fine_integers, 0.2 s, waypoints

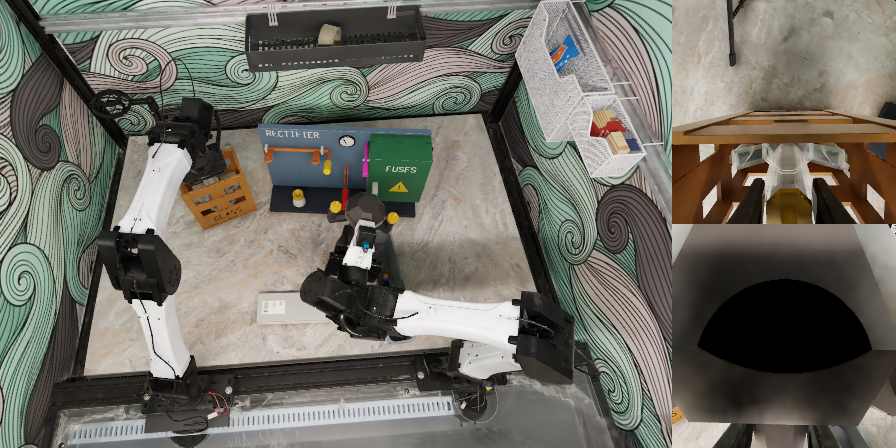R 256 -84 243, 97 -16 -17, -19 -96 -19, 34. L 482 253 172, 34 13 -93, 33 -95 -1, 34. Camera -103 -26 992, 46 -2 -89, -7 -100 -1
25588,-8427,24311,-23529,4291,-20072,3395,48210,25340,17156,-29762,-4961,-5634,3409

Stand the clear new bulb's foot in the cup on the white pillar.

25152,-14411,21311,-25663,3571,-18341,2322,47568,24786,20556,-29623,-4971,-6401,2336
